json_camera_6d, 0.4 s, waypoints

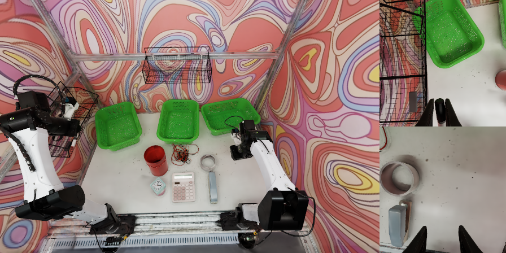R 239 148 798, -4 43 90, 98 -15 12, 40. L -480 9 667, -9 10 99, 99 12 8, 13. Camera 881, -1 -64 -77
{"right": {"position": [0.239, 0.148, 0.798], "rotation": [-0.186, -0.891, 0.415, 0.982, -0.150, 0.117], "gripper": 0.040}, "left": {"position": [-0.480, 0.009, 0.667], "rotation": [0.114, -0.988, 0.108, 0.990, 0.123, 0.076], "gripper": 0.013}}

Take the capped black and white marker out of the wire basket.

{"right": {"position": [0.239, 0.148, 0.798], "rotation": [-0.186, -0.891, 0.414, 0.982, -0.151, 0.117], "gripper": 0.040}, "left": {"position": [-0.380, 0.069, 0.754], "rotation": [0.298, -0.925, 0.237, 0.945, 0.250, -0.211], "gripper": 0.000}}
